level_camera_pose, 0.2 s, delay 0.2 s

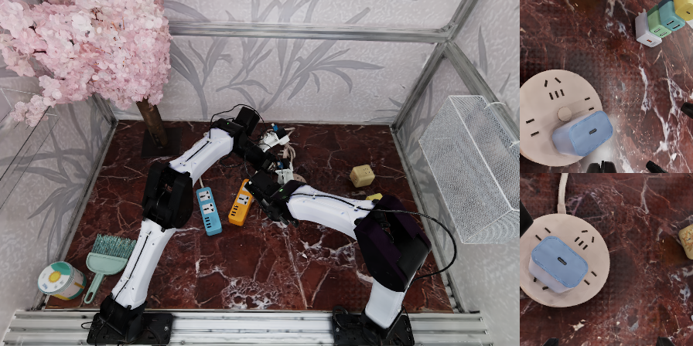R 129 746 444, 39 67 63, 89 -44 -9, 56. L 78 736 521, 79 60 -16, 28 -58 -77, 0. Camera 854, 2 82 57, 100 -2 0
R532686361539567563589456491056 L520684380579560484528442423000

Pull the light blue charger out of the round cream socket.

R523689361551551569586475455056 L520684381579560485529443423000
